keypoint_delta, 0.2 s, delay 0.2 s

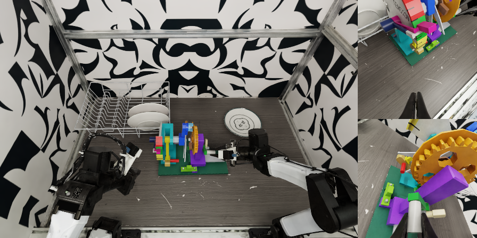R 151 738 419, -93 31 21, 0 -56 83, 16. L -137 660 295, 48 70 52, 79 -9 -60, 0. Camera 887, 1 78 63, 100 -1 0

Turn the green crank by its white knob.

R503518494509505522509524496 L500500500500500500500500500
